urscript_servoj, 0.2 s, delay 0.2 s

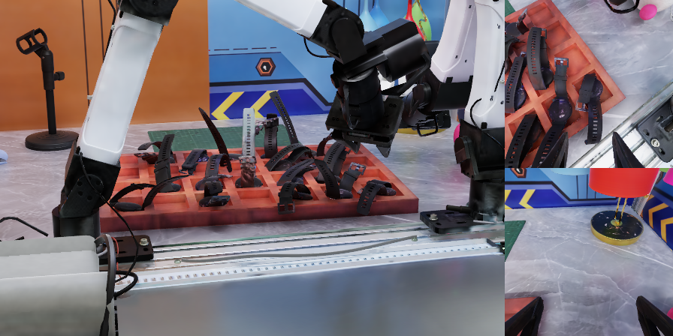R joints 4 89 19 46 11 3, 374 -317 82, 91 -15 -40, -14 -99 4, 96. L joints -92 110 83 -38 -32 -46, 80 -143 117, 53 -36 -77, -60 -80 -4, 45. Camera -1071 299 471, 93 -21 -30, -22 -98 0
servoj([0.0620, 1.5530, 0.3350, 0.8008, 0.1914, 0.0470]) # right
rq_move(0) # right
servoj([-1.6020, 1.9172, 1.4487, -0.6572, -0.5585, -0.8084]) # left
rq_move(135) # left

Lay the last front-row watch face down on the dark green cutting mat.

servoj([-1.6163, 1.9458, 1.4106, -0.5630, -0.6082, -0.8185]) # left
rq_move(134) # left
